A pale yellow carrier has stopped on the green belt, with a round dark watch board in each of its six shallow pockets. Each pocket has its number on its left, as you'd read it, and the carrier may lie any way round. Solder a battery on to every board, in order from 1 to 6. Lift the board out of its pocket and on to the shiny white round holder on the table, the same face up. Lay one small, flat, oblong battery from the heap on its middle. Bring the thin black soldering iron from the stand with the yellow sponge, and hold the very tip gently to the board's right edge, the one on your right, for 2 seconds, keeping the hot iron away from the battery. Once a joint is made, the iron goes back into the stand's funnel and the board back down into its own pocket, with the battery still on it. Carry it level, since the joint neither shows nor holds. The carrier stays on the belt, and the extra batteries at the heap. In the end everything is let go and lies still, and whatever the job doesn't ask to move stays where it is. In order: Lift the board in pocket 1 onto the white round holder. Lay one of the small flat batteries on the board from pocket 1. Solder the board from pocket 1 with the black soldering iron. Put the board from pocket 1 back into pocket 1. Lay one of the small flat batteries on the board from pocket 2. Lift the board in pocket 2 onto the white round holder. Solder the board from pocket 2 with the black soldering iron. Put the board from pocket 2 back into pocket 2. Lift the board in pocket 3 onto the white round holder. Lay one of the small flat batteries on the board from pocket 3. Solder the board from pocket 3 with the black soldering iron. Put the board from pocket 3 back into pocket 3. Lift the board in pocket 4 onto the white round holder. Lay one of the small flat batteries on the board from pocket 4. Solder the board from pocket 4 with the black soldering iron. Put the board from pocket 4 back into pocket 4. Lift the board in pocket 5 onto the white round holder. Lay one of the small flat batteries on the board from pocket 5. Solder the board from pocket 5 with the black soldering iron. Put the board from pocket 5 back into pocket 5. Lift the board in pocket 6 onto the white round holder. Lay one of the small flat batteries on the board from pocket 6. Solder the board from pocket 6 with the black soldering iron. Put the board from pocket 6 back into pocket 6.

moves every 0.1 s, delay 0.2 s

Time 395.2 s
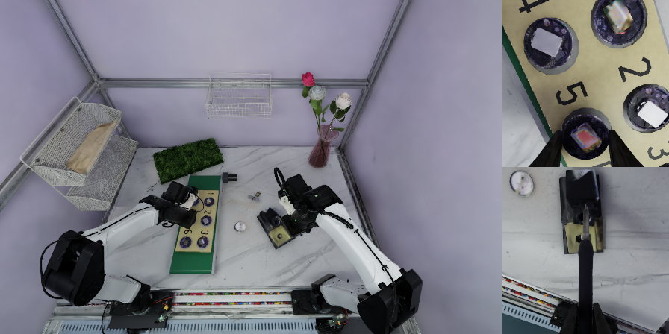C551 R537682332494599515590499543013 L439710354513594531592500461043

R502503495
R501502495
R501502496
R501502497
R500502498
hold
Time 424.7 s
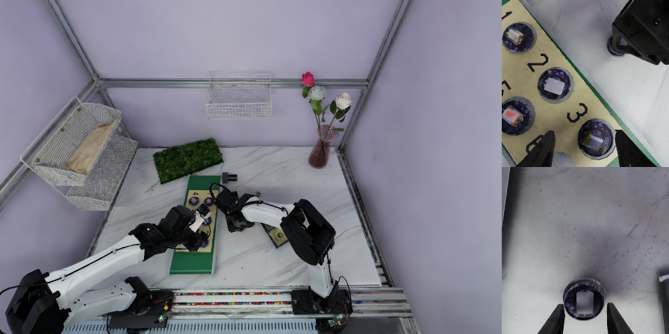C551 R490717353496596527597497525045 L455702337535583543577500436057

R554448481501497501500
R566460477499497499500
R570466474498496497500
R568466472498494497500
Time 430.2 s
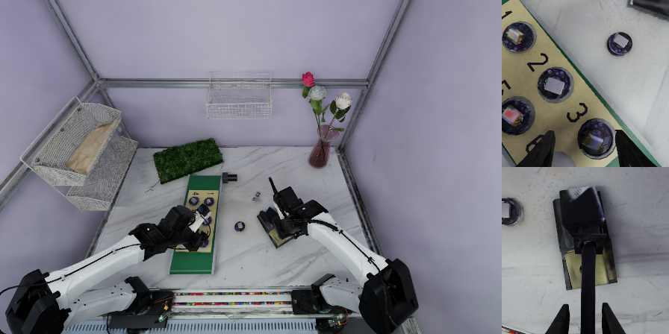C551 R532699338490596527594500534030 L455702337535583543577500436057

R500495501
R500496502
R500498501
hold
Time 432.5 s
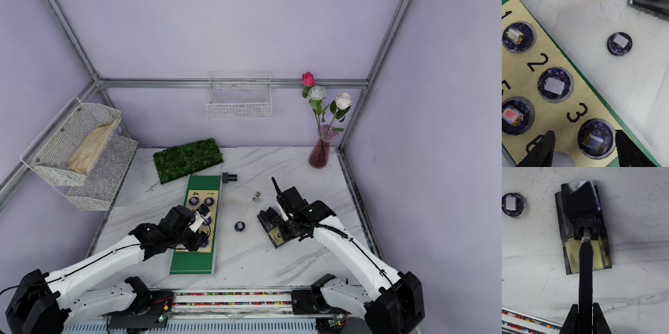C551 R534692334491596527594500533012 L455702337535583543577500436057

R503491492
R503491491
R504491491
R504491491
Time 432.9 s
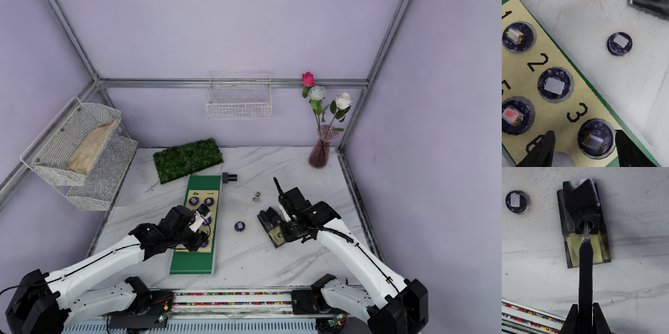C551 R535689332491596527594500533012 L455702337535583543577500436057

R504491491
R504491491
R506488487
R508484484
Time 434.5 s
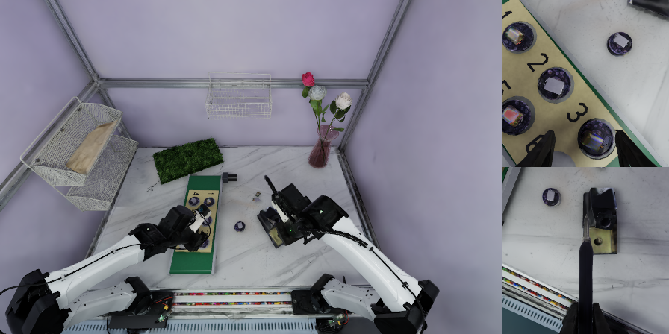C551 R528675326486595527588500547012 L455702337535583543577500436057

R468531516502484501490
R470528515503485502490
R472523513504487503490
R476523511503489503490
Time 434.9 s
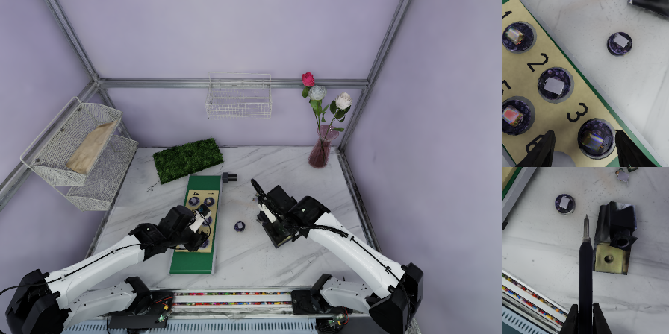C551 R520682330483595526581499559012 L455702337535583543577500436057

R483523508502492502490
R488522505500494501490
R492521502500496500490
R494519501499496500490
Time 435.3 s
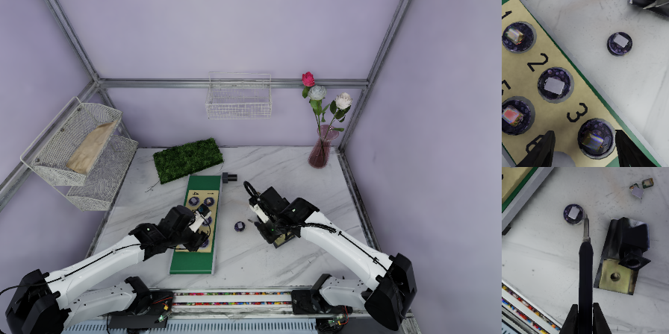C551 R515688333479594527576499566012 L455702337535583543577500436057

R495518500499497500490
R496517500499497499490
R497517500498498498490
R498518499497498497490
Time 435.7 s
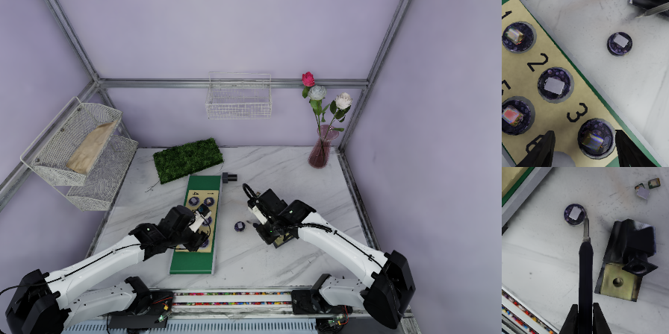C551 R514691334478594526575499567012 L455702337535583543577500436057

R498517498497498498490
R499514498497498498490
R499511497498498499490
R499510498
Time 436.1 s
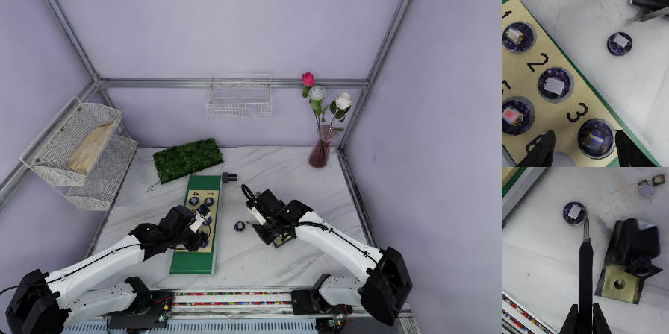C551 R513693334480595525575499567012 L455702337535583543577500436057

R499510498
R499510498
R499509498
R499505499
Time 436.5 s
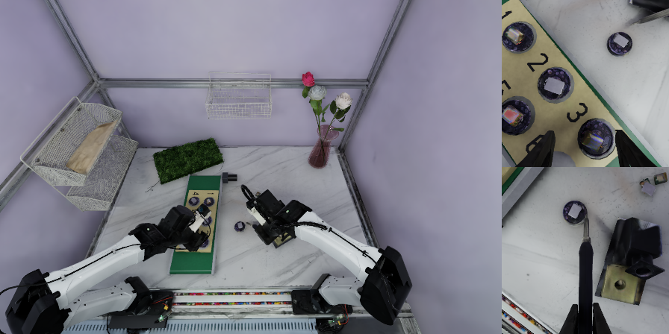C551 R513694334480595524574499567012 L455702337535583543577500436057

R499502499
hold
hold
hold
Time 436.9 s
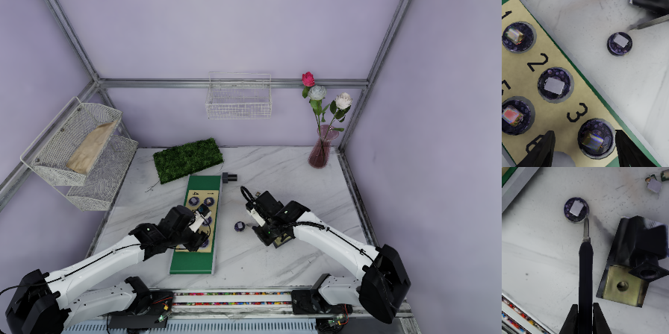C551 R513696334480595523573499568012 L455702337535583543577500436057

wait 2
R499500498
R498500497499500499490
R498500497
hold
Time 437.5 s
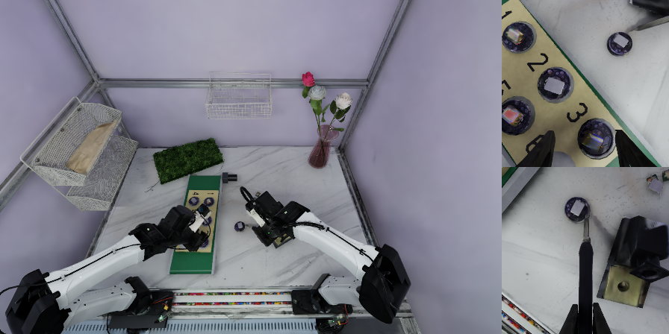C551 R513696333480595523573499568012 L455702337535583543577500436057

hold
R501499500
R501499500
R501498501
R502498501
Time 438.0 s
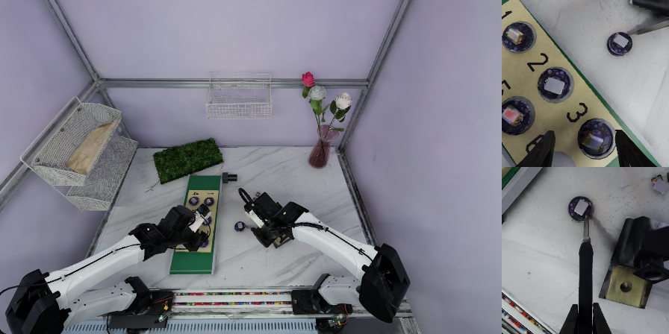C551 R512696332480595522572499569012 L455702337535583543577500436057

R501497501
R500497502
R500497502
R499497502
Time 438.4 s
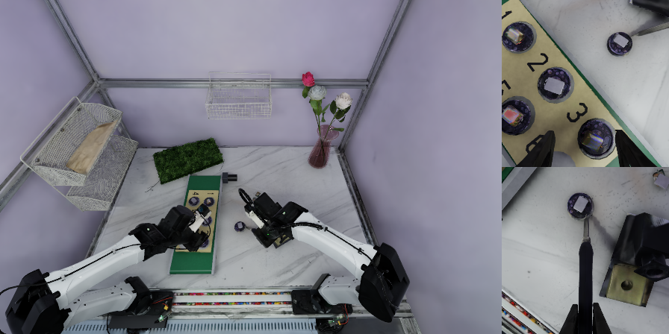C551 R513697332481596521573500569012 L455702337535583543577500436057

R500498501
hold
hold
hold
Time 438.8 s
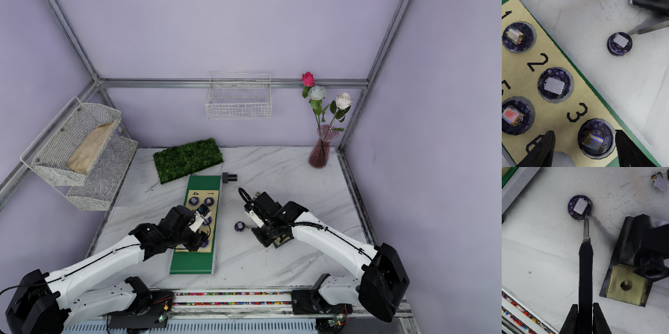C551 R512696332480596522573500568012 L455702337535583543577500436057

hold
R500501500
R500503500499500499490
R500504500
R500506500
R500505500
R500504500
R500504500
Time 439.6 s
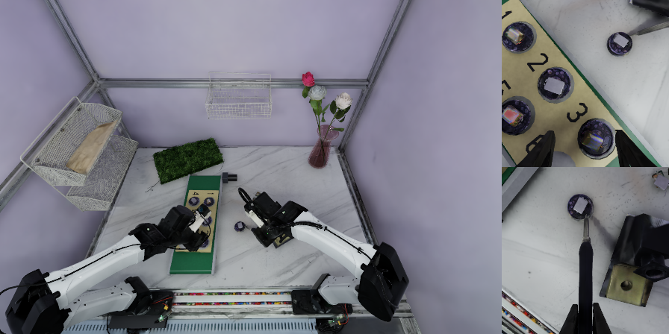C551 R512696332481596521573500568012 L455702337535583543577500436057

R500504500
R500503500
R500503500
R500502500
R500502500
R501503500
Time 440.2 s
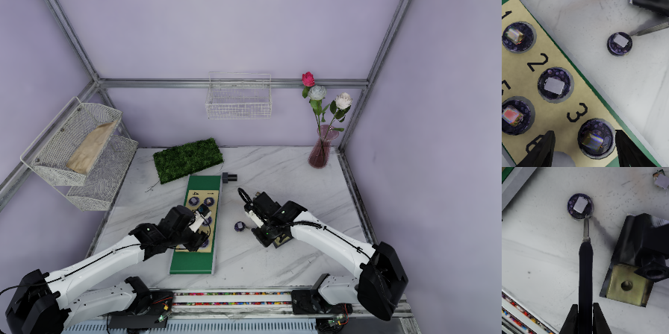C551 R512697332481596521573500568012 L455702337535583543577500436057

R501503499
R501502499
hold
hold
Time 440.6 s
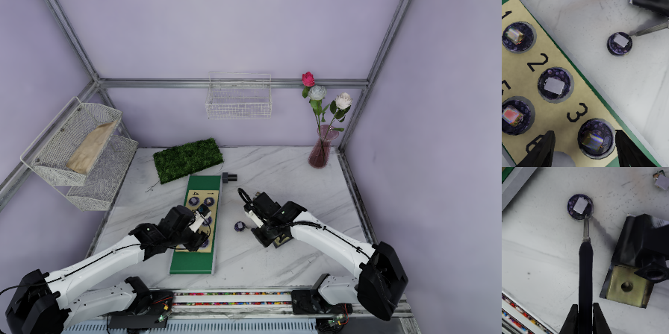C551 R512697332481596521573500568012 L455702337535583543577500436057

R501497499
R500494499502500501490
R501494500
R503494502
R503496502501501501490
R502498501500501500490
R502500500
R501502500499500499490
R501502500
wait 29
R500496500501500501490
R500492500502500502490
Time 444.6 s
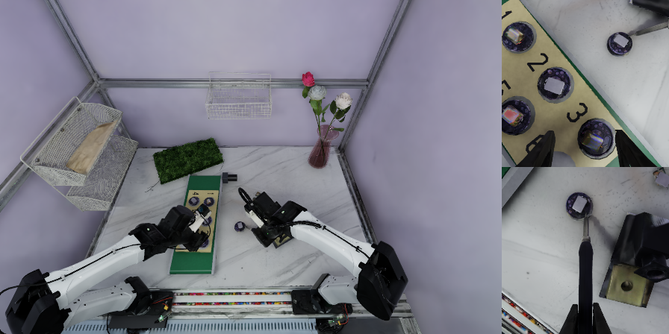C551 R513697332481596521573500568012 L455702337535583543577500436057

R502481498503500503490
R504471497504500504490
R507462493502500502490
R508455492500500500490
R514457490500504499490 L505500502499501501500
R521463487499508499490 L510500504498502501500
R531467483499513498490 L523501511496503503500
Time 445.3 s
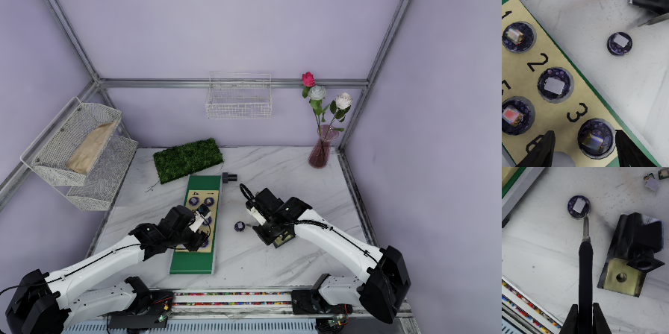C551 R514689332481596521574500568012 L455702337535583543577500436057

R536463483500516499490 L536499517496504504500
R529466488502513500490 L532496516497504503500
R524472490502511501490 L532497516497503503500
R520478490502509500490 L532499517497502504500
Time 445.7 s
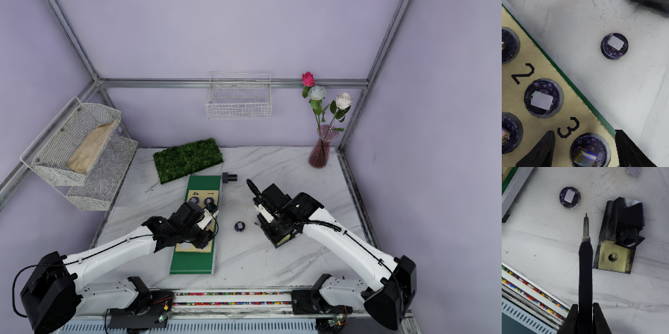C551 R521681328485597521580499560012 L462704339533587537574500432057

R519480490502509500490 L540502519495504505500
R515480493503507501490 L529503514496502505500
R518484493503509501490 L526507513496502505500
R522489492503511501490 L527512512495502506500
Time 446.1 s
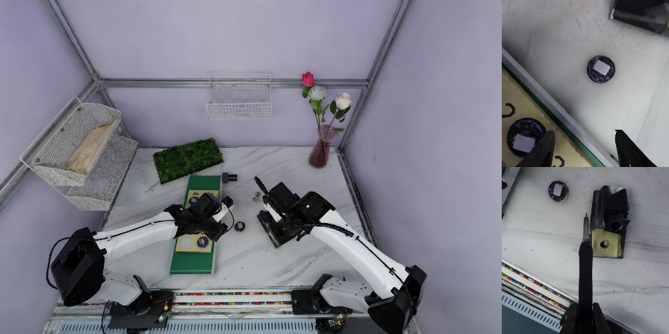C551 R526677326489597521585499553012 L473704345532589532570500429057

R524492490503512501490 L531515514494503507500
R527497488503513500490 L530518513494503506500
R526502487502512499490 L524517509495503506500
R524504489502511499490 L519515506496502505500
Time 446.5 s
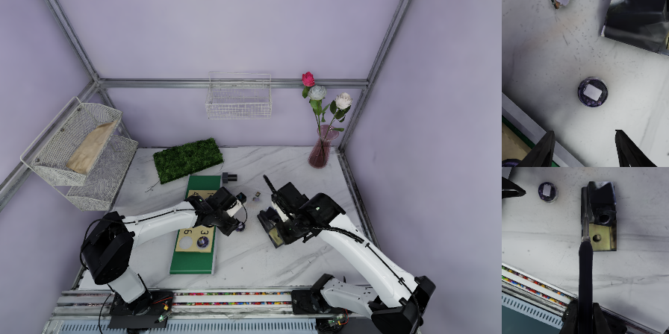C551 R531675325490597523590499544012 L483707350529592527568500427057

R517503493502508500490 L513516503496502504500
R512501496502506500490 L507517501497501503500
R509500497502504500490 L503517499498501503500
R507500498502503500490 L503515500
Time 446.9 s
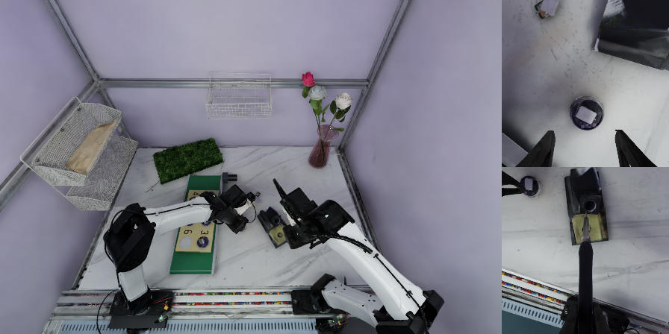C551 R537677322493597524594498535012 L489712353526594524567500426057

R507499498502503500490 L504514500
R506498499503503500490 L504514500
R504499500503502501490 L503515500
R503501502503502501490 L502517499
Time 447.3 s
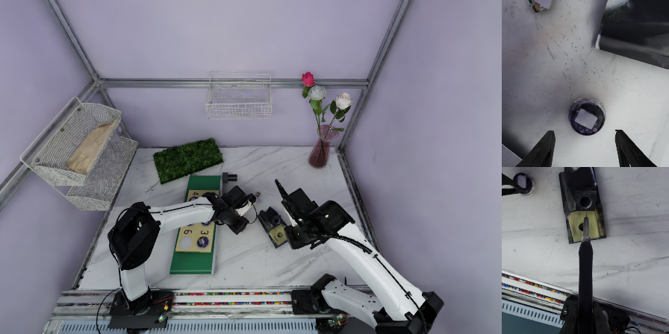C551 R538678322494597523594498533012 L489714353525594523567500425057

R501501503504501501490 L501518498
R500498503504501501490 L500517497
R500496503504500501490 L499514496498501502500
R501496502504501501490 L499512497
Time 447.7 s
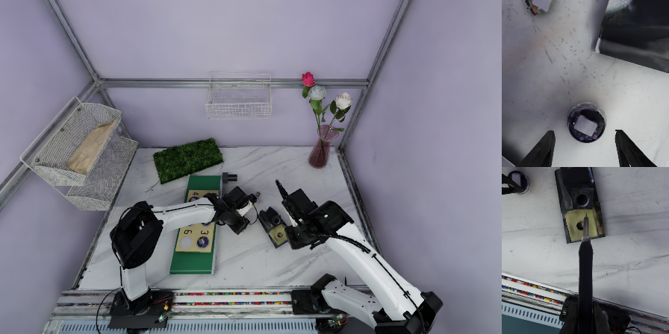C551 R539680322495597523595497532012 L490716353526594523567500425057

R501496502504500501490 L499511497
R501496502504500501490 L499511497
R501496501503500501490 L499511496498501502500
R501497500 L499510497
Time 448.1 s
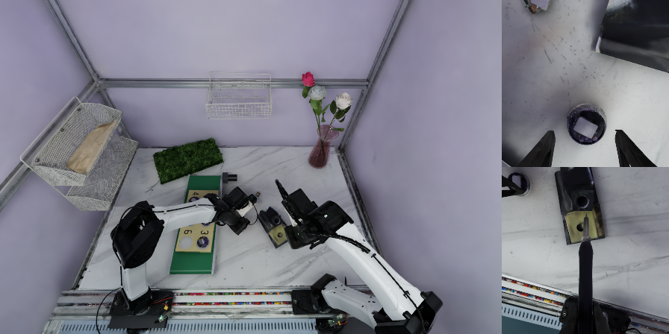C551 R538680323495597524595497531012 L490716353526594523567500425057

L499507497
L500502499
hold
hold
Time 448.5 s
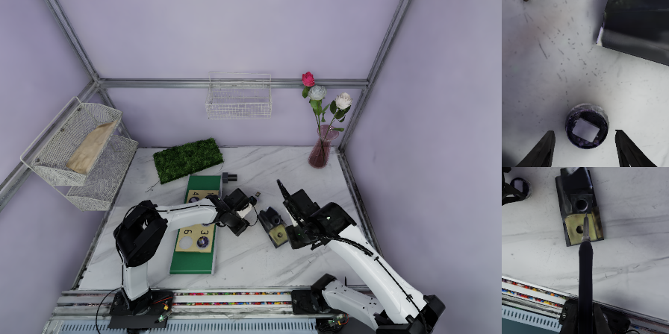C551 R539679323495596526595497531012 L490719353524595522567500425057

hold
R498502502
R497503504
R495506506499500501490
R495508507
R495507506
R495506505 L500502500
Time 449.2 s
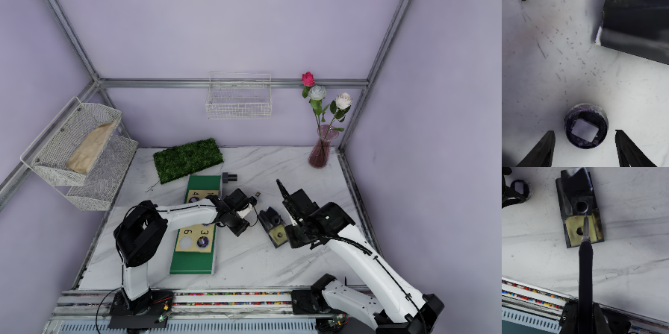C551 R538680324494596526595497531012 L490719353524595522566500425057

R494505506498500502490 L501505500
R494506505 L501506500
R494506505497500502490 L500509499
R494506504498499502490 L500511498
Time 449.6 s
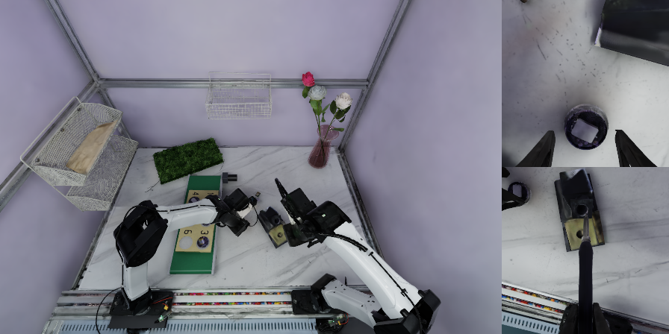C551 R538681326495596526595497530012 L490719353525594522566500425057

R495504502 L499509499
R496503501 L500506499
R496502500 L500503500
R497502499 L499503500
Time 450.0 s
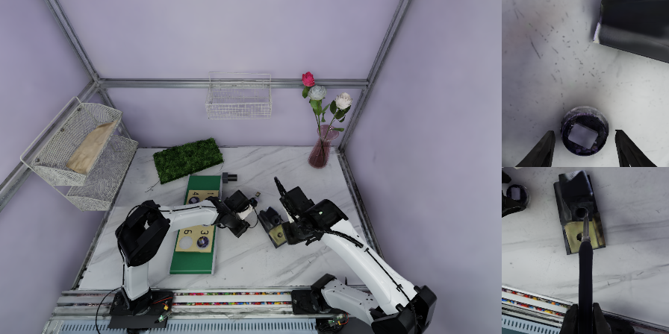C551 R537682327494597525596498529012 L490721352525594522566500425057

R497502499 L499503500
R497503499 L499503500
R497502499 L499503500
R498502499 L499502500
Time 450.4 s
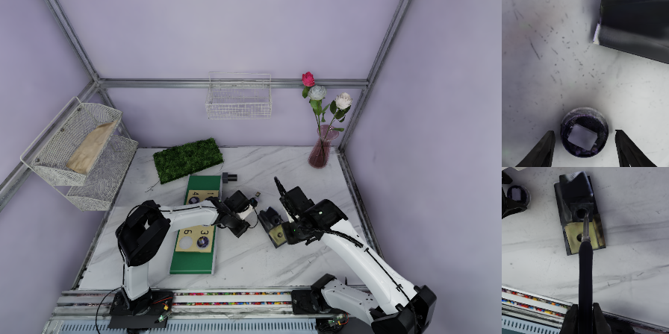C551 R537683327494597525595498530012 L490722353525594522566500425057

hold
hold
hold
hold
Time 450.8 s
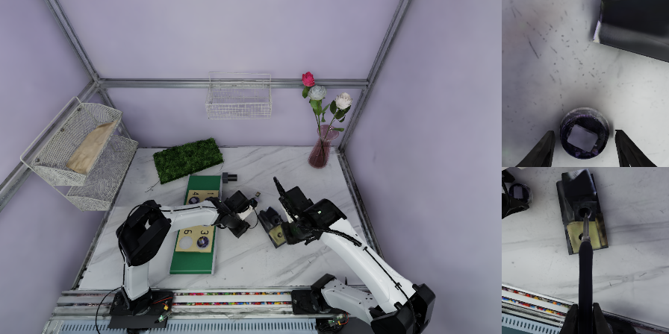C551 R536683327493597524595499530012 L490722352525594522566500425057

L499500500500499500480
L499500500500500500480
L500500500500500500488
L500500500500500500494
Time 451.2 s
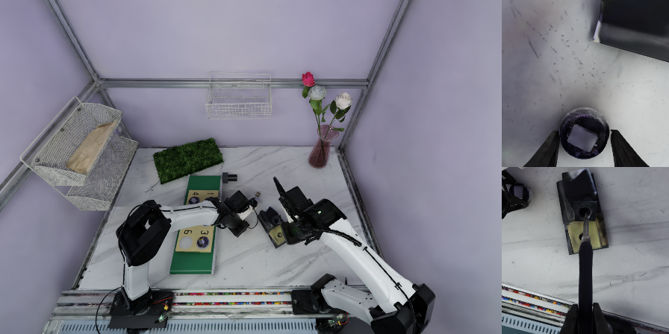C551 R536683327493597524595499530012 L490722352524594522566500425046

L500500500500500500494
L500500500500500500494
L500500500500500500504
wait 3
L501488501501500499500
L502475502502500497500
L501461502503499496500
L500446501504499495500
L501437503505499494500
L492440500505497494500
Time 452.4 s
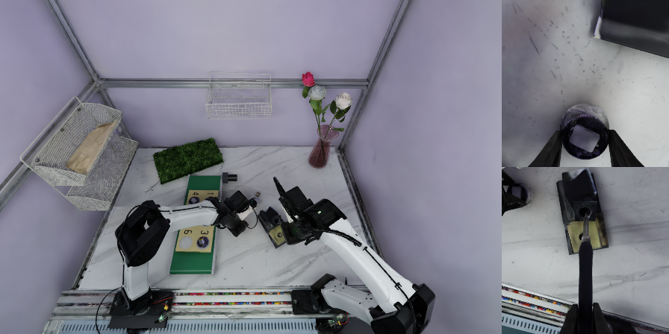C551 R536683327493597524595499530012 L489721352524595521566501425043

L480450494504495496500
R500501502 L466462487502494498500
R499502504 L457471483500492500500
R498503505501499501490 L454477484499491500500
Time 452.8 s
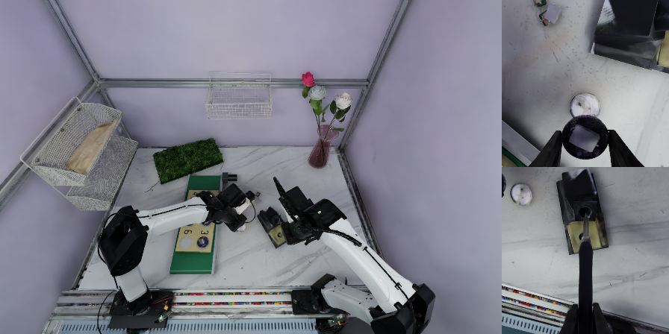C551 R536683327493597524595499530012 L488706351529592526567500425043

R498504507 L454481485500491500500
R498505507 L454485484501491500500
R497504507 L453487483501491500500
R497503506 L466489489501493500500
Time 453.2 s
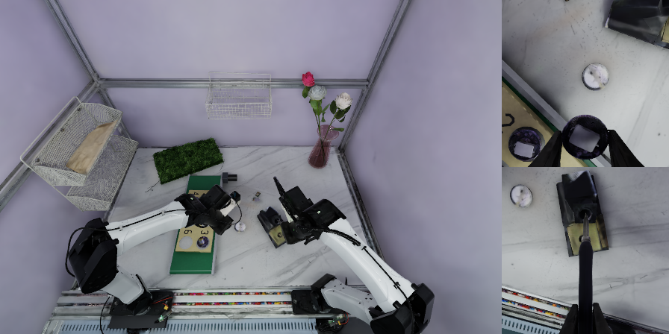C551 R536684328493597525595499531012 L475700346527592527572499430043

R497504506 L466490491501493500500
R498505506 L464493490501492500500
R498506506 L455495485501491501500
R498504505 L466493488501493501500
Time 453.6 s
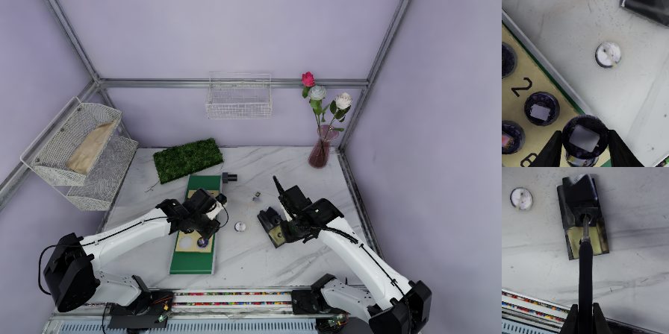C551 R535685330493597525595499531012 L464699341526592529576499435043

R498504506 L466493488502493500500
R498505507 L463495488502493501500
R498505507 L461497486501493501500
R497506508 L464499487501494501500
